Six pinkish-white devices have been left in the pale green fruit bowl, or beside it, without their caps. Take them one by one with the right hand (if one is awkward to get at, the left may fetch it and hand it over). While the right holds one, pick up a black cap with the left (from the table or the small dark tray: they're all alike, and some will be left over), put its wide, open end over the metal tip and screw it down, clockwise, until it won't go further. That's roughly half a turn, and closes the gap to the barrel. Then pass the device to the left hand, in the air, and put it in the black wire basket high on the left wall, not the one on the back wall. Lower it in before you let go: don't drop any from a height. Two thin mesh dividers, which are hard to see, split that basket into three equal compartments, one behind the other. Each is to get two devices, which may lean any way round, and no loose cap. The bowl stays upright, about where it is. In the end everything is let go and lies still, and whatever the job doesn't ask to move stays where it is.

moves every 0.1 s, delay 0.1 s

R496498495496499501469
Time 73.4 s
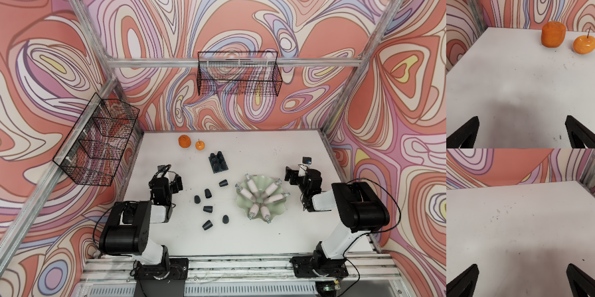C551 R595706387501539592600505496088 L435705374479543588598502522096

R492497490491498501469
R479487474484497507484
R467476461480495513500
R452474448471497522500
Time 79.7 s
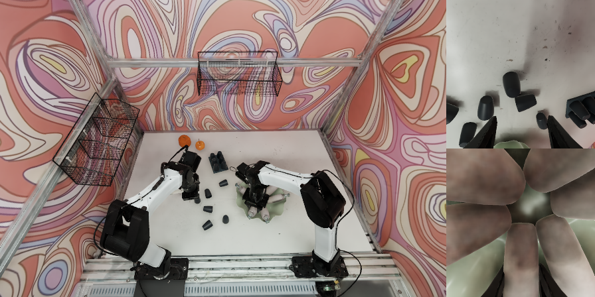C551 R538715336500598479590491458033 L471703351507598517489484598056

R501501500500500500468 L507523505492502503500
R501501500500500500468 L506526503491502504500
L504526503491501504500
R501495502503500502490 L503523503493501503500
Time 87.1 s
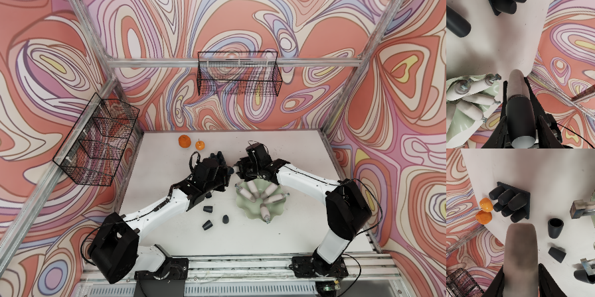C551 R519689375448570548519565426033 L510677363554552566493424565033

R487492494500493500490 L497517498510513515500
R487492493499493500490 L497517497516520522500
R486491493499492500490 L498516496520525526500
R485492492499491500490 L498518495525530532500
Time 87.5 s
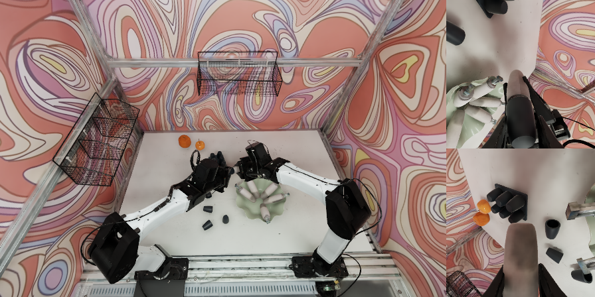C551 R519689375449573546522562425032 L511677363556551565518416551033

R485492492499491500490 L497518495529535537500
R487494494498491500490 L497515495534539542500
R491496496497492499490 L497512496537543545500
R492497496497493499490 L496513496538544547500
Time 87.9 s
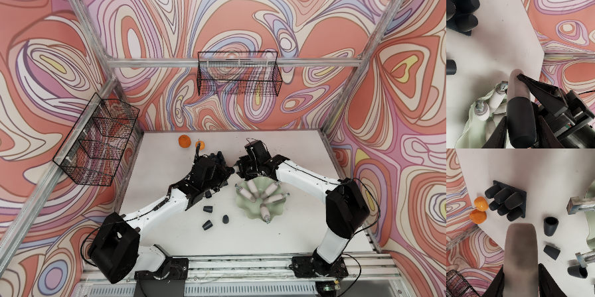C551 R518687374449575542526560425032 L511677363560551561554417516033

R493498497497493499490 L496514496538545547500
R494498496497493498490 L495514496538545547500
R493498496496493498490 L494515496538545548500
R494498496496493498490 L494515496539545548500
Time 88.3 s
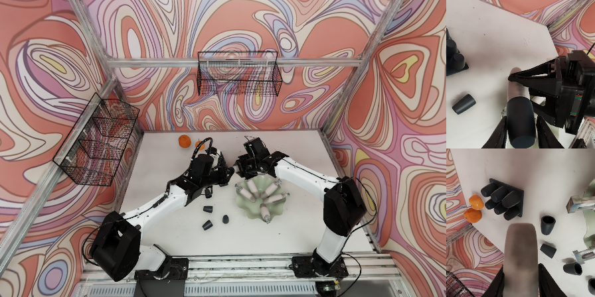C551 R518687374450578538530557424033 L510677363562555555578451461032

R494499495496493498490 L493515496539546548500
R494500495496492498490 L493516496539546550500
R495500495496492497490 L494516497539546552500
R496503491494491497490 L495514497543550554500
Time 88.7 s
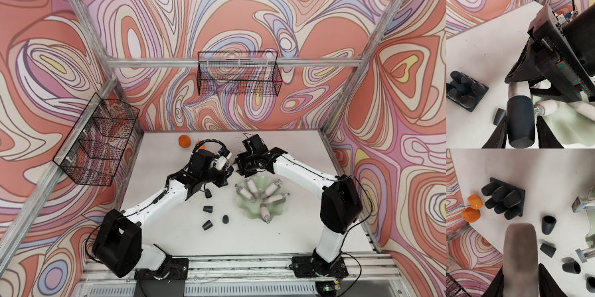C551 R518685376451579537534556424033 L508677365557563553562510422032

R497506488492491496490 L497513495543554555500
R497507488492491496490 L499510495544555556500
R497508487492490496490 L501508495545558558500
R497511487492489495490 L505507492546562560500
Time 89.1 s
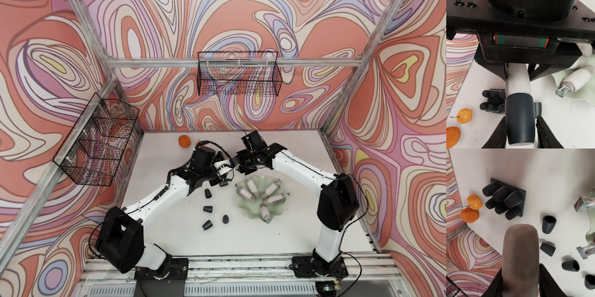C551 R518684377453581534535553423033 L505678367548567556526551418032

R498513488492488495490 L509505490547565561500
R497515491494488494490 L512509487543565559500
R498519492496487493490 L516514482540566559500
R499521491498487492490 L519516478534562554500
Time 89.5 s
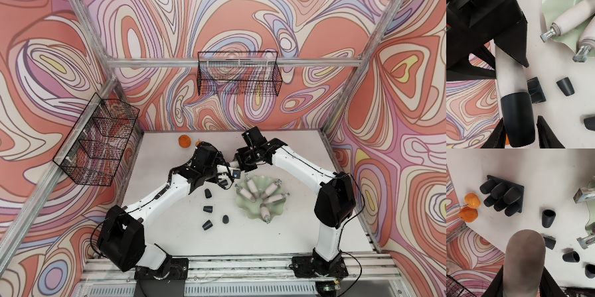C551 R517682377450582528533548419033 L502677371538567564476574437035

R500522490499487491490 L522517475529558549505
R500522490500487491490 L524518473522551540500
R499521490500487491490 L525519472515544531500
R498520492501488491490 L527510474510536520527
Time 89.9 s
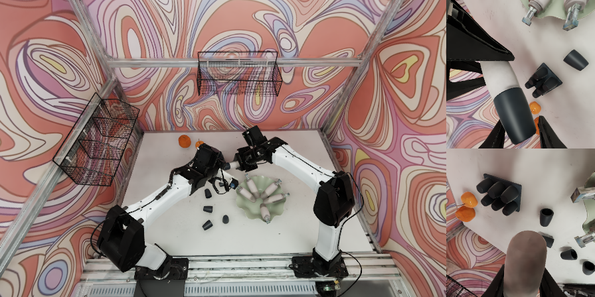C551 R518683376451583526534546418033 L502677371535566567446572457036

R497519493501489492490 L528500476507530512527
R496513495501493495490 L523497481504521505517
R500504499 L514494492503512499500
R502502500 L516496486493514492500
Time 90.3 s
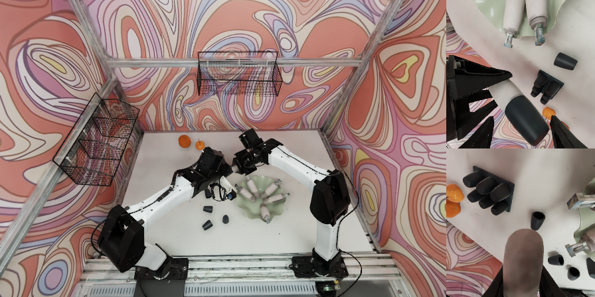C551 R517687374453585522547546424032 L506680365539570559428564472063

R502502500 L518501478482518487500
R501501502499503500490 L519494481473521477500
R501500503500504501490 L521487486468522469500
R500499504500503501490 L517486493475517472500
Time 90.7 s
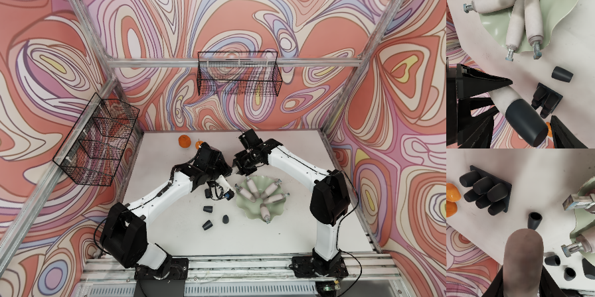C551 R517688374455586522548544424032 L507680364554574540433566466063

R499499502 L514485497485512478500
L512485494493509485500
L513486493497507489500
L513486493499507491500
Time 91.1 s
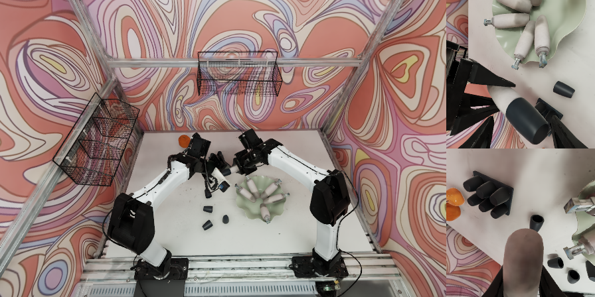C551 R517688374455586523546545423032 L507680365564572529440569460063

L513486493499506491500
L513486493499506491500
L513486493500506491500
L513487494500506492500
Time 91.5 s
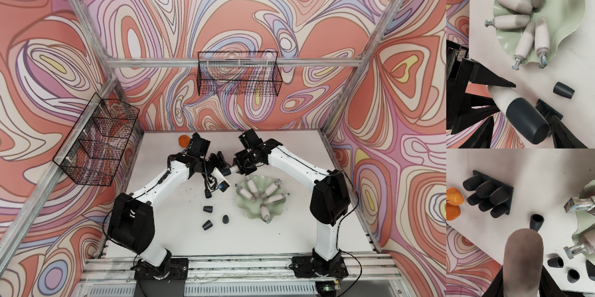C551 R517688374455586523546545423032 L507680365565571528441570460063

L512488494500506492500
L511489495500505493500
L510490496500504494500
L509491496501504495500
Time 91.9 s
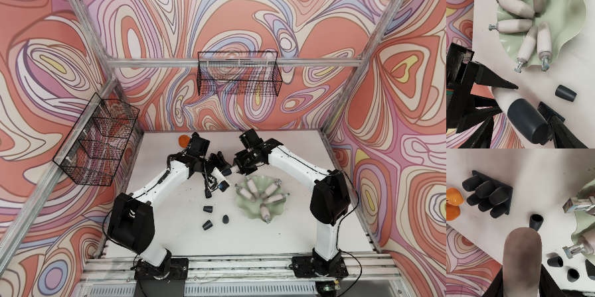C551 R518688374455586522546544423032 L508679364567569526442571460063

L508492497501503496500
R498499500 L507493498501503496500
R497499500 L506494500502502497500
R497499500 L504495500
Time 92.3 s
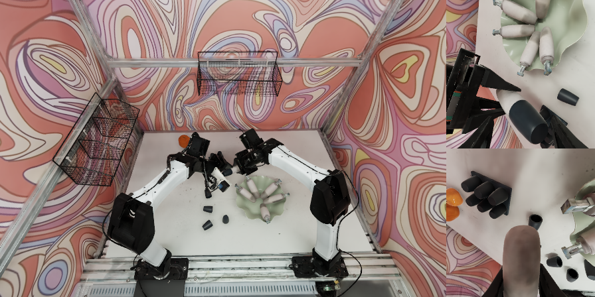C551 R518688374455587522546544423032 L509678363570567524443572461063

R497499500 L503496501
R496499500 L502497501
R496499500 L501498502
R496499500 L501498502
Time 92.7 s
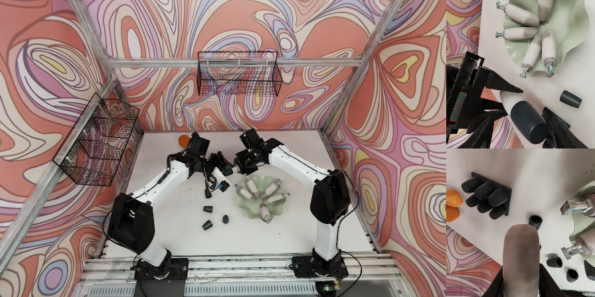C551 R518688374455587522546544423032 L510677363571567524444573461063

R496499499 L501498501
R496499499
R496499499
R495499499
R495499499
R495499499
R495499499 L501492505502495494500
R495499499 L503484509503491488500
R495499498 L505480511502486478500
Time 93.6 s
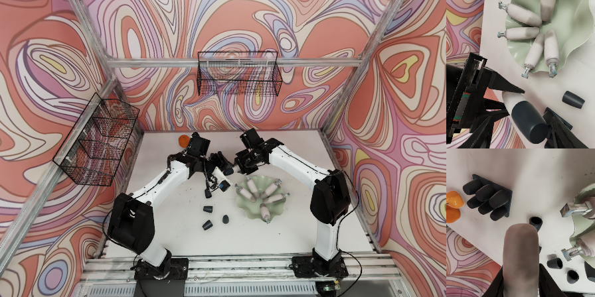C551 R519688375456587523545544422032 L511676364573563528449576460063

R494499496 L506476512501482471500
R493499496 L506474510498482463500
R492499495 L504473509496483458500
R492499494 L501484510492485457500
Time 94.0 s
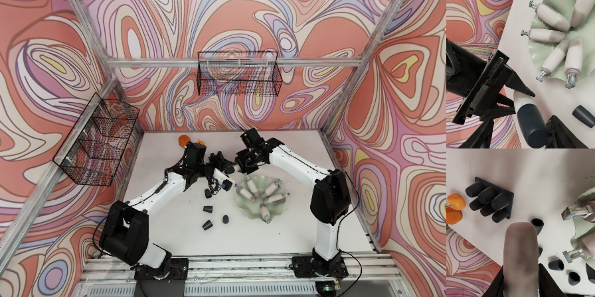C551 R519687376455586525544545423032 L514673363584542535478585452063

R495501493 L495496513488485458500
R500502494 L489504514484486461500
R504503497 L484514516481487464500
R508503500 L482528519477488472500
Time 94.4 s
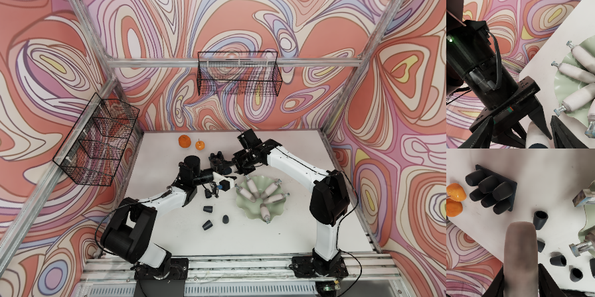C551 R515687374452585523546546424032 L518669360595505532514582445063

R510503503 L481538522475488479500
R509502503 L488536529479488489490
R506500503 L493533535482487497490
R504499503 L491531535484485501494
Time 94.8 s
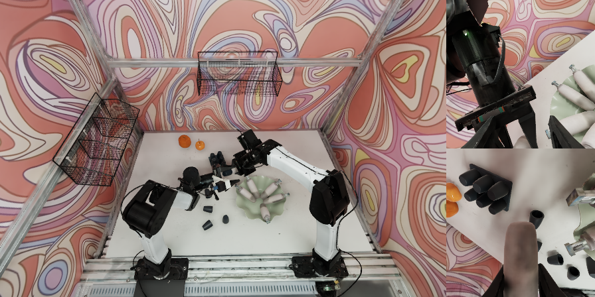C551 R517688374454586522546544423032 L520671360596491525524573435054

R502498502 L487531535485483503500
R500498501 L482537532484482505500
L479540531483480507500
R500498501 L479541532483480507460
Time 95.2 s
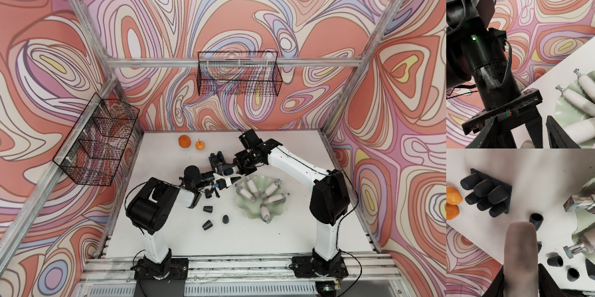C551 R517688374454586522546544423032 L520670360596489524524573436054

R500498501 L479541532483480507460
R499498501 L479540531483480507467
L479539532483480506474
L479539532483480506474
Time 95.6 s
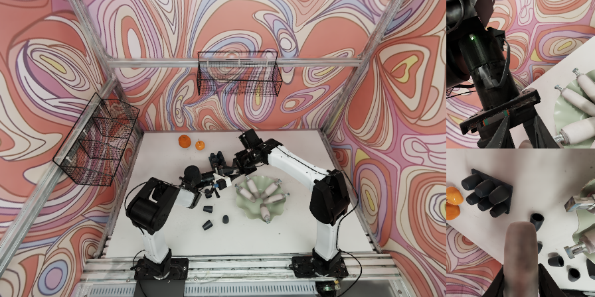C551 R517688374454586522546544423032 L520670360596489524524573436028

L481539530483481506474
L482538530483481506490
R501497500 L483536529484482506490
R503495500 L485534529484483506490
